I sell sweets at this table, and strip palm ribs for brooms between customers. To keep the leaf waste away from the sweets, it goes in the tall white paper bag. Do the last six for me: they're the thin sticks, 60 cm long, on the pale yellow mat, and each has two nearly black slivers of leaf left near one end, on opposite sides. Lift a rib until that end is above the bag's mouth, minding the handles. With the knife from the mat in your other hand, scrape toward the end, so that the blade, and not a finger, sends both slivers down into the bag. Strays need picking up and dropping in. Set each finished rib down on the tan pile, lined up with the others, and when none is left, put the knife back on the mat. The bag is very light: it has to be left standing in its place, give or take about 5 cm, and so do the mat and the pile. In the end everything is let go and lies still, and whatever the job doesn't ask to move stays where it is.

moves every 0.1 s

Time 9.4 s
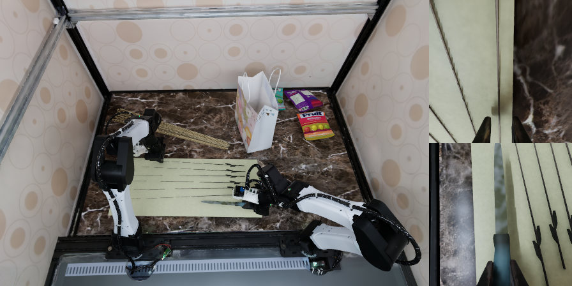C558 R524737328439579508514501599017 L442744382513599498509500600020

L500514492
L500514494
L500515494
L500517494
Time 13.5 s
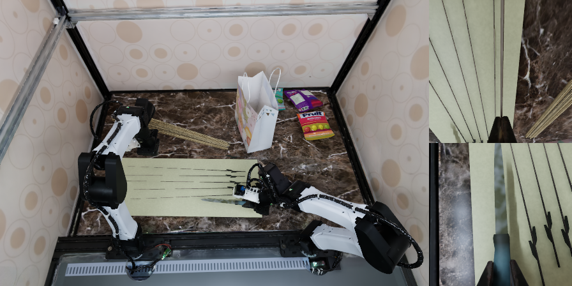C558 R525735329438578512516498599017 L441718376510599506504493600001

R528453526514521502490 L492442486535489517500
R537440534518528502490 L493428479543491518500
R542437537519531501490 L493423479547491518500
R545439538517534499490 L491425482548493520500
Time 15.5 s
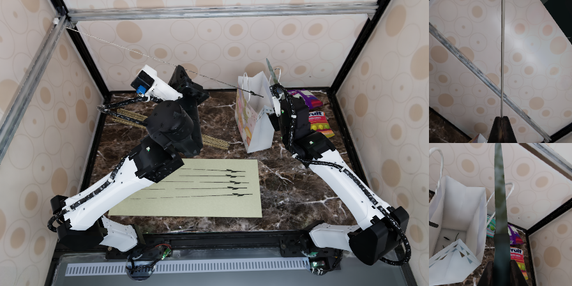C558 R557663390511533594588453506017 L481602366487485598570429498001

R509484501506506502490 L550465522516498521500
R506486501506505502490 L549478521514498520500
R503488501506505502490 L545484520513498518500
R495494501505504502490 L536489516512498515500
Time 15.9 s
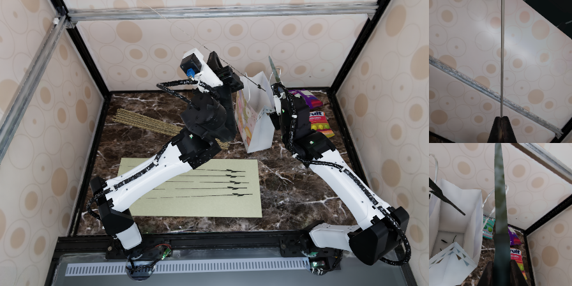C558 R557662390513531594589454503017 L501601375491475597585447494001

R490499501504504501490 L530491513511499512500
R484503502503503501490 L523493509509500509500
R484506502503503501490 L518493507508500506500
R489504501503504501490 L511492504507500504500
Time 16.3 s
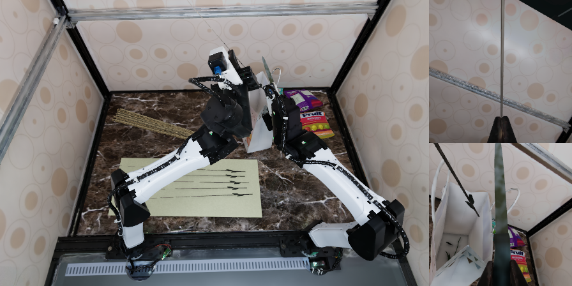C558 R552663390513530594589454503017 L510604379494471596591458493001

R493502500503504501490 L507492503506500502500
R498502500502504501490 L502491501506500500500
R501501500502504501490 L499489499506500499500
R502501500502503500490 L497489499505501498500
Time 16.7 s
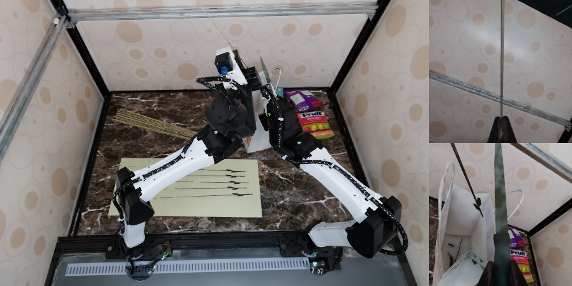C558 R550664391514530594589454502017 L512605380495470595592461493001

R502500499502503500490 L496489498505501498500
L497489499505501498500
R502501499 L496489499505501498500
R502502499 L497491498504500498500
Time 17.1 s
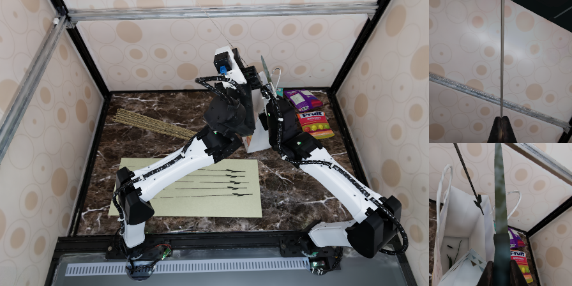C558 R550663391515529595589454500017 L512604380495468595591460492001

R502503499 L498493498503500499500
R501503499 L499496499
hold
hold
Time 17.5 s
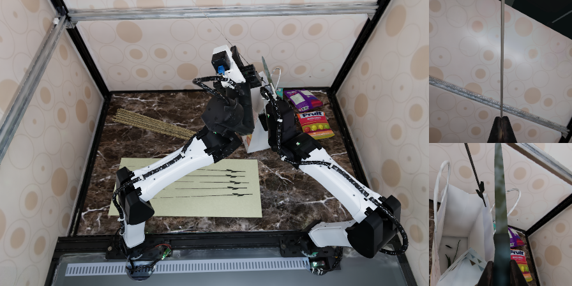C558 R551664390516528595589454498017 L511602379495466594591459490001

hold
L501502501
L501502501
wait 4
R493504499 L506514506
R486510499 L512526512
R481513500 L512526512
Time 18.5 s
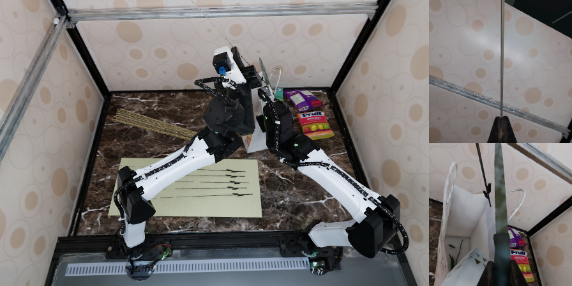C558 R548665390515528595589454500017 L512604381494466594591459491001

R482515503 L511523510
R491516507 L506512504
R500515508 L501503499
R504515509 L500501498501502497500
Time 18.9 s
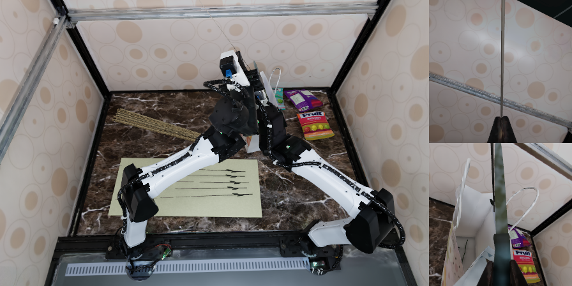C558 R544668390515527595589455499017 L514609383494467594592462492001

R505517511 L500500497501502497500
R505518511 L499497495501502497500
R503518511 L497492494
R500514509498498499490 L495488491
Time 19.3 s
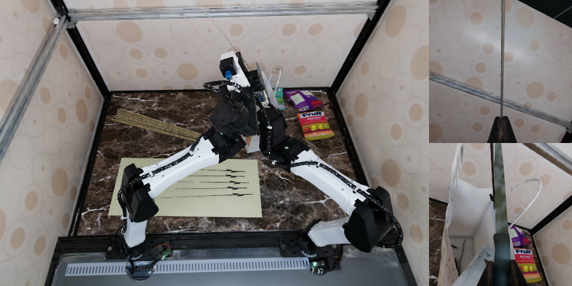C558 R546672392517527595589456496017 L515609383495466594592461491001

R499512509498497499490 L492483489
R498510508498497498490 L488477486
R498510507498497498490 L484470483
R498509506498497498490 L479462478
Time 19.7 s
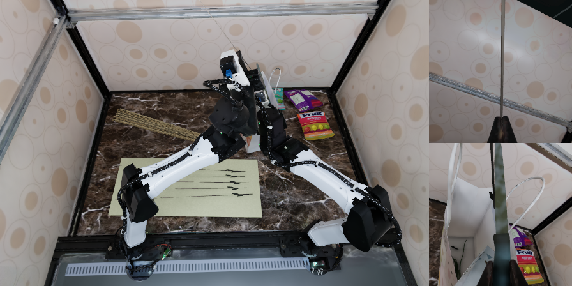C558 R547673393517527595590457497017 L515608383495467594592462491001

R499509505498498498490 L474455473501500497500
R499509505497498497490 L470451470501500497500
R500512504496498496490 L467449468501500496500
R501513504496498496490 L466450468501499496500
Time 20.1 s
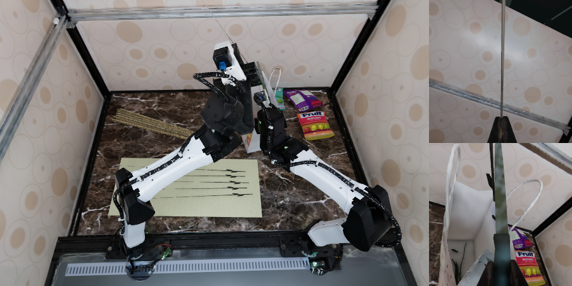C558 R547673394516526595591458496017 L510597377496466594592462491001

R500514504496498496490 L467453470500499497500
R499513504496498496490 L472461474
R498510503497497497490 L475468477
R496509502497497497490 L483476482
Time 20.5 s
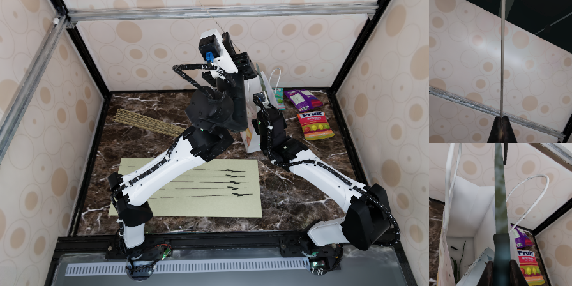C558 R547675394516527595590456497017 L506587372495465593591460490001

R495506502498498498490 L489484487
R493500500 L497494494
R491496498 L505504500497498502500
R489488494 L515519509496498504500
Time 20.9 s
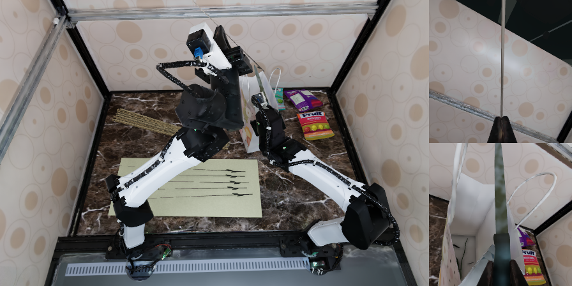C558 R545677394515528595589455500017 L503582369494463593589456488001

R488481491 L520529514496498505500
R491475490 L521537519497498504500
R495475491 L522541521497499502500
R500482493500503500490 L518541523
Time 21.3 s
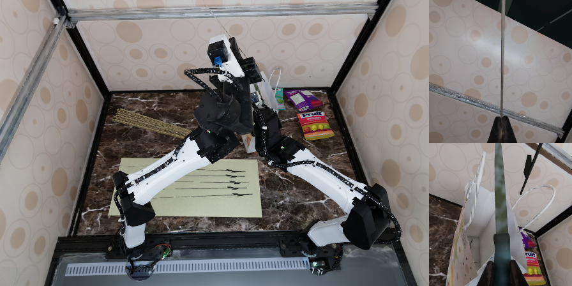C558 R541672391513528595589454501017 L510593374496466594591461490001

R504487495500503500490 L515539523
R506489496500503500490 L506533518
R506488497 L500526513
R508487498502502501490 L494514506
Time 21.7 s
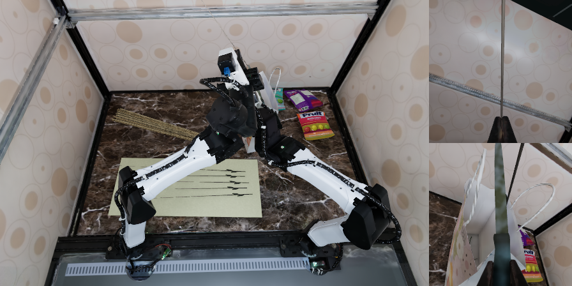C558 R541672391514530594588453502017 L514606381496468595592463492001

R509487500502502502490 L487501499502501496500
R511491502502502502490 L484489494503500495500
R512496505502502502490 L483484491503500495500
R513500507502501502490 L483481490502500496500
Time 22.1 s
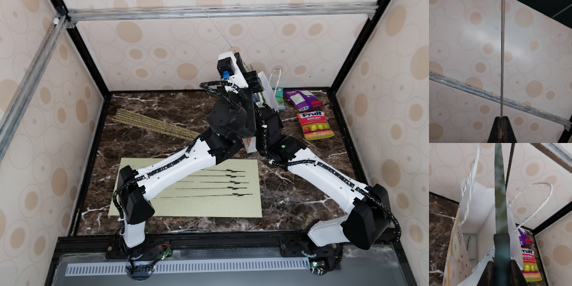C558 R543673391515530594589453500017 L514608381496467594592461490001

R511505508 L483482491501500497500
R509505507 L482481489
R506501506 L482479488
R504498505503499501490 L481476486
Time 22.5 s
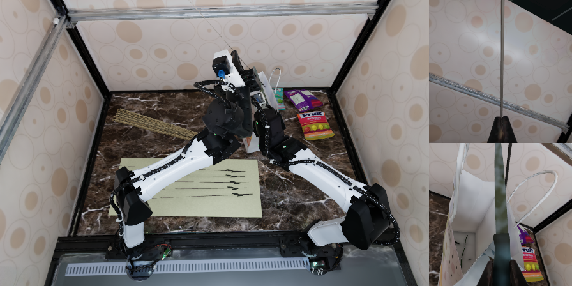C558 R546676393516530594589454500017 L512605380496466594591460489001

R503497505503499501490 L480473484
R504497504 L478469482
R506498503 L474466481
R507500502 L475467481
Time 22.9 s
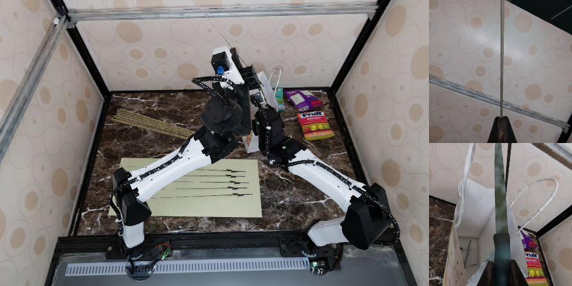C558 R544675394512527595590457501017 L511603380497467594592461490001

R508503501499502498490 L476469481501498498500
R506504500498503497490 L485469482501498498500
R503505498497503496490 L492469483501498498500
R496493491498503497490 L494474487501498497500
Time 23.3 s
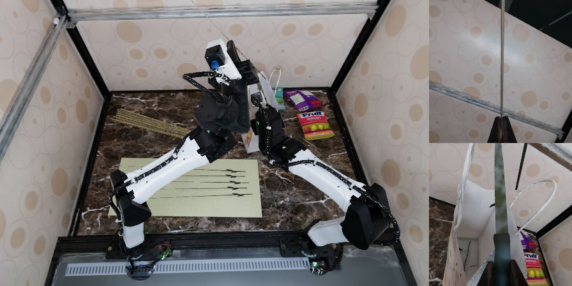C558 R544675394513527595590456500017 L508593375496464593589457487001

R490481486498503497490 L502493496498497501500
R491479488 L509510503496497505500
R498481493 L510512503495497506500
R505492497500504500490 L505508500496497505500
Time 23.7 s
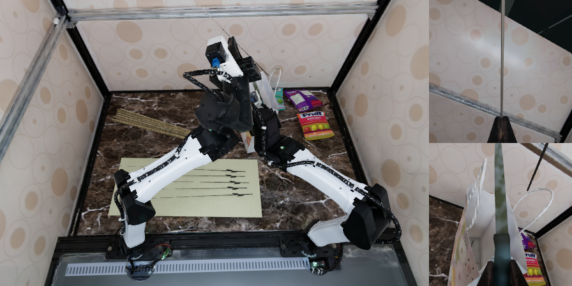C558 R540671391513528595589455501017 L510593376495464593590457488001

R506496498499503499490 L501504498497498503500
R505494500 L499502498497498502500
R505494500 L499503498497498502500
R503493500 L499502498498498502500
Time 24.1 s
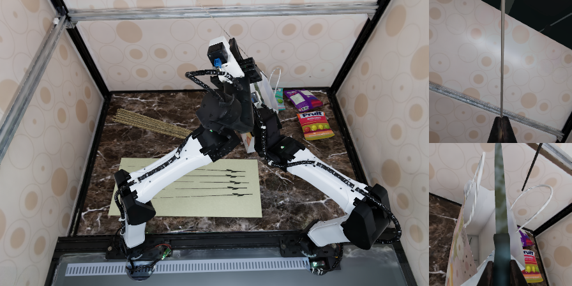C558 R541671391515529595589454500017 L510594375495465594590458489001

R502494500
R501496500
R501498500
hold
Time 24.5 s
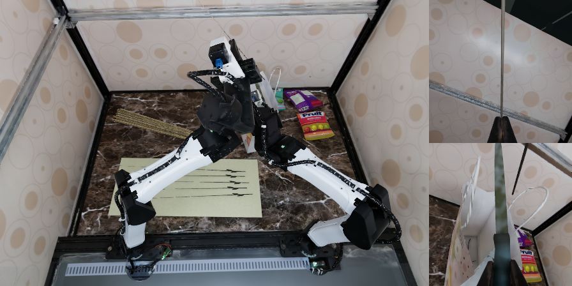C558 R541670391516529595589454499017 L510594375494466594591460491001

hold
hold
L496494496499501499500
L492489493497501499500
L473485488495503485500
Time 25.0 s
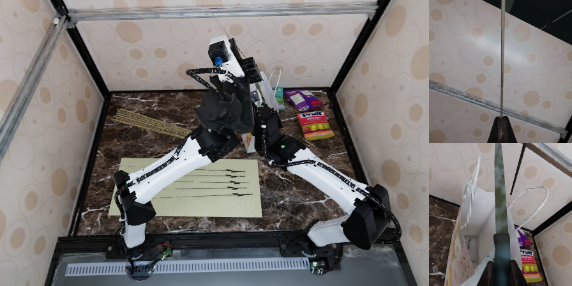C558 R541670391516529595589454499017 L509592374494467594591459491001

L456485485493505471500
L441496486492504462500
L431503487492503456500
L428519491492499457500
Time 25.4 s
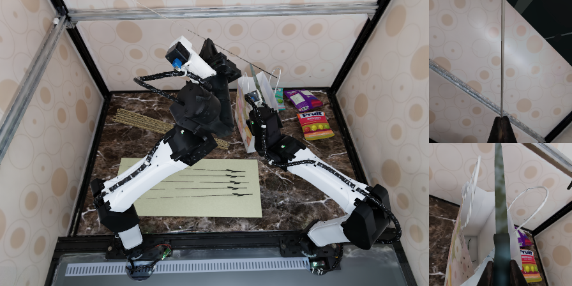C558 R541670391516529595589454499017 L493589368489476597572431491001

L431533497492496460500
L434547501491492469500
L435554502490490475500
R503497500 L435559501490489482500
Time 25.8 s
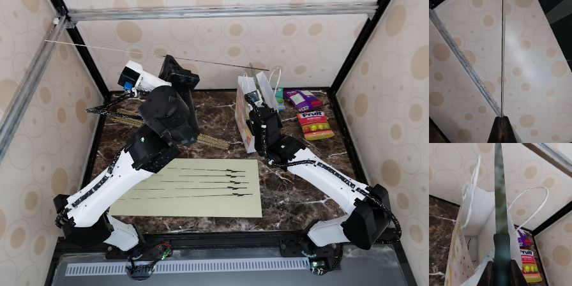C558 R541670391516529595589454499017 L470600368476489597549413503001

R506495500 L434561499490488486500
R516490499 L440567501488490490500
R524485498 L447572504487492492500
R529482497 L461582515482497491500
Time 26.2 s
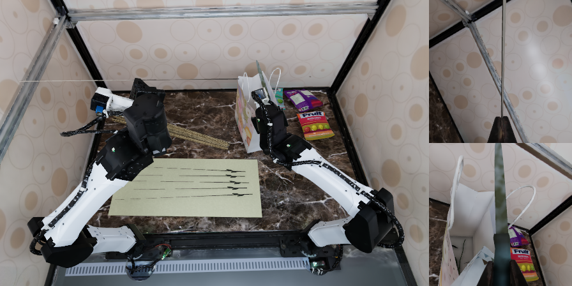C558 R547667391518528594589455496017 L449617368464502593540410518001

R529481497 L473592523478502489500
R526484497498496498490 L486596534474507486500
R525486498498496498490 L494600540470510484500
R518491498497495498490 L499595545468512483500
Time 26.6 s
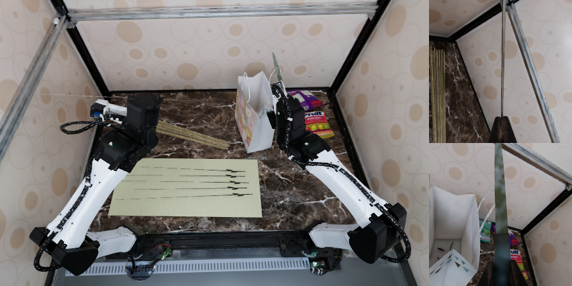C558 R558660390519527595590456494017 L440644378467530589532414541001

R512495498497495498490 L504594550466513483500
R503499499497495498490 L505592552465515483500
R498502500498495498490 L505587552466515483500
R496502500498496498490 L506576552469516483500
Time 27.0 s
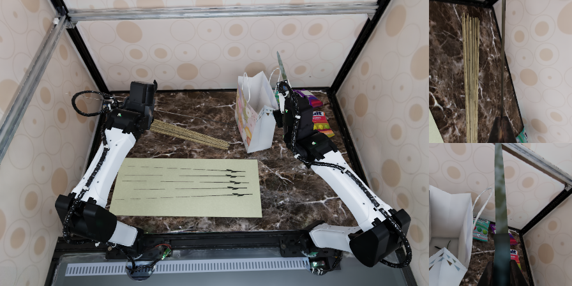C558 R561659390517528595590456496017 L437674396481566572525432569001

R497501500499497498490 L508569552472517484500
R498501500499497498490 L508568552475519485500
R498501500499497499490 L508570551477519485500
L506573547480518485500
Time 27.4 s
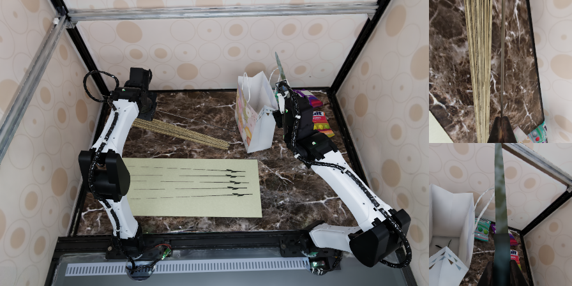C558 R560660390516528595589455498017 L438698415502586552528450582001

L505574545482517484500
L502573537485515485500
L500570531489512486500
L498563519492509489500
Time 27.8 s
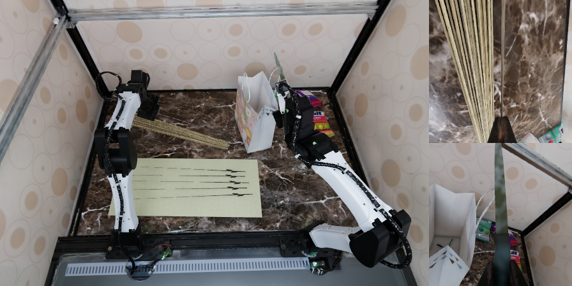C558 R560659390515528595589455500017 L438720427518591537532459585001

L498556514495506491500
L498545510498504494500
L498538508501502496500
L498528504501501498500
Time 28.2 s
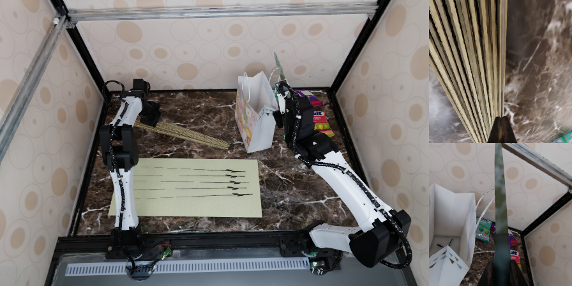C558 R560659390515529595589455500017 L438737430526592531535462586001

L497526499
L496520498
L496517497
L496513498498498499500
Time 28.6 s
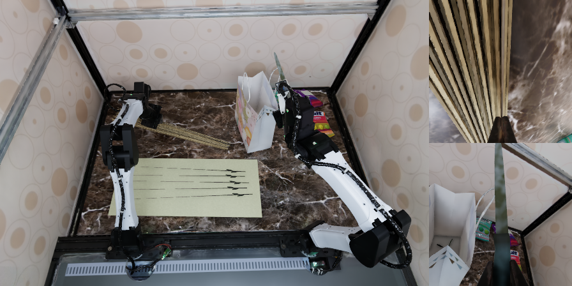C558 R560659390515528595589455500017 L438740430526591532535460585001

L496512497497498499500
L496512496497498499500
L496512496497498499500
L496510497497498499500
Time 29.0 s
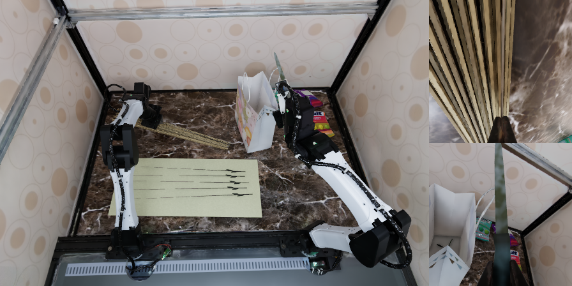C558 R560659390515528595589455500017 L438741430526591531535461585001

L496508497498499499500
L498505498
L500502498
hold
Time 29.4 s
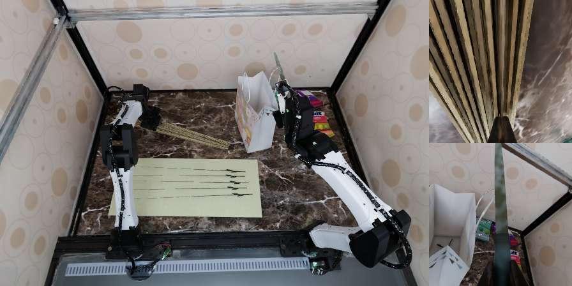C558 R560659390515528595589455500017 L437743429527592530534462586001

hold
hold
L501498500
L501498500500500500514
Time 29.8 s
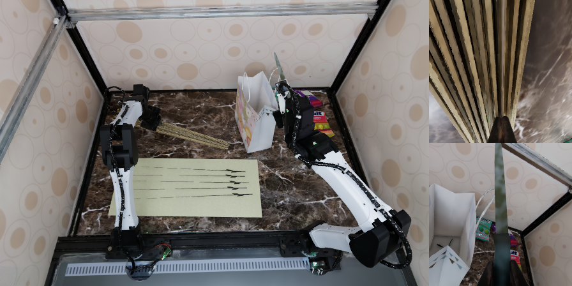C558 R560659390515528595589455500017 L437743429527592530534462586002

L501498500500500500509
L501498500500500500506
hold
hold
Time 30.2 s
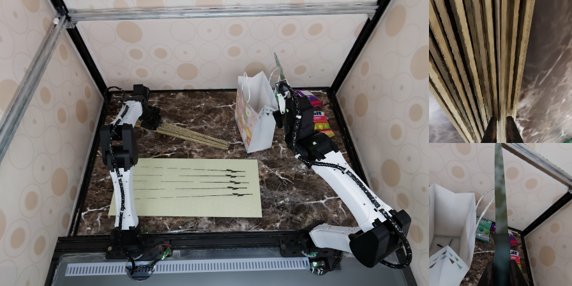C558 R560659390515528595589455500017 L437743429527592530534462586009

hold
hold
L500488499
L500478497
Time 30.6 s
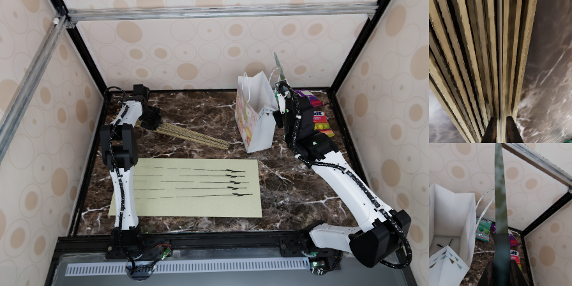C558 R560659390515528595589455500017 L437743429527592530534462586009

L502462478495497501500
L505445460492494502500
L507444434488489504508
L509452414484487506508
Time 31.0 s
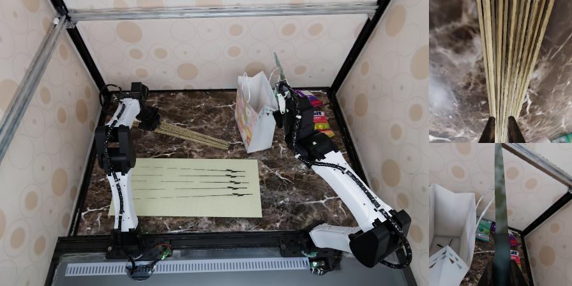C558 R560659390515528595589455500017 L438733416524594522529471591014

L511477402480485507507
L509497401478484507500
L505515410479484507500
L503522420483485507500
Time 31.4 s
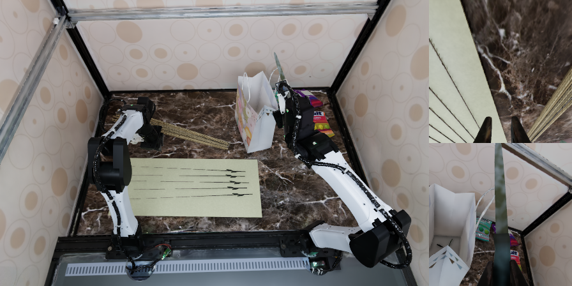C558 R560659390515529595589455500017 L443732386519598503517494598019

L500527446489488506500
L499530467495491505500
L498525489500494504500
L497519498502497503500
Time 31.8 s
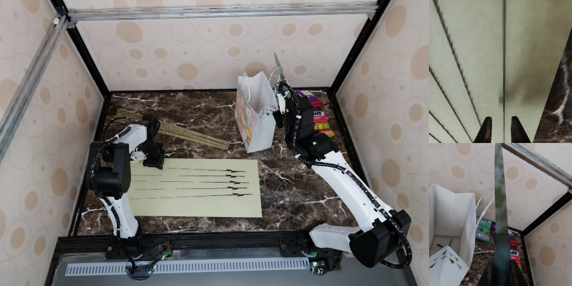C558 R560659390515528595589455500017 L443742373516599495509503600019

L498509503502498503500
L498504502501499503500
L498504498
L498504495498500503500
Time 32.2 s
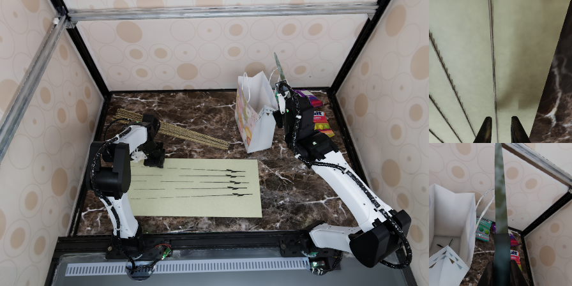C558 R560659390515528595589455500017 L443742375515599499508500600019

L498504494498500503500
L498504494498500502500
L498503494498500502500
L498502495
